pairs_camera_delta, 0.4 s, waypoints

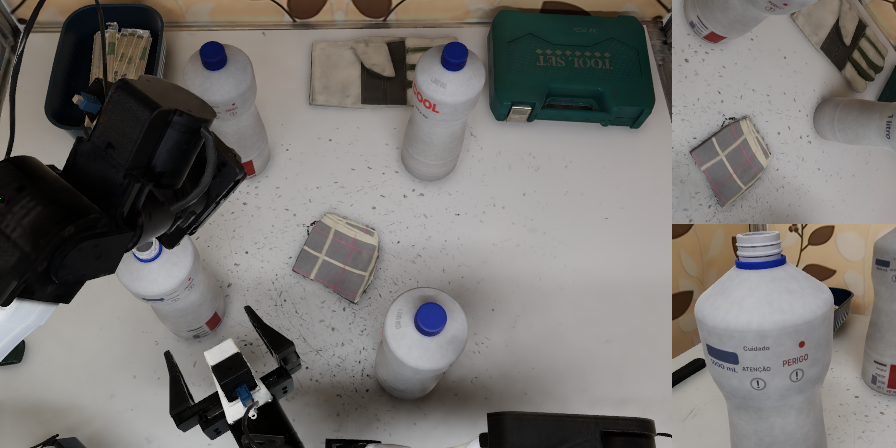R -135 128 681, -53 -76 37, 85 -46 26, 90. L -115 -53 610, 23 -25 94, 67 -66 -34, 30. Camera 854, -1 -40 -92

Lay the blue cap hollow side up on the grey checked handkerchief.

R: position x=+47 y=-48 z=-52 rotation rx=-7.1 ry=-9.5 rz=-2.9 | L: position x=+21 y=-17 z=-14 rotation rx=-2.8 ry=+15.5 rz=-3.9 grip=-16
